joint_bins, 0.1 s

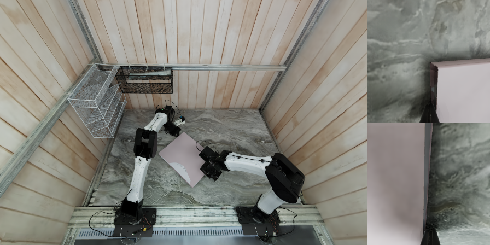R joints 48 94 52 -35 -2 90, 204 -68 18, 10 19 -98, -66 -72 -21, 0. L joints -14 147 129 -67 26 28, 480 102 15, -2 -45 -89, -68 -65 34, 0. Camera -126 72 876, 65 -1 -76, -1 -100 1

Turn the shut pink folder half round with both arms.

132 127 127 129 131 132 0 127 128 127 131 131 131 0
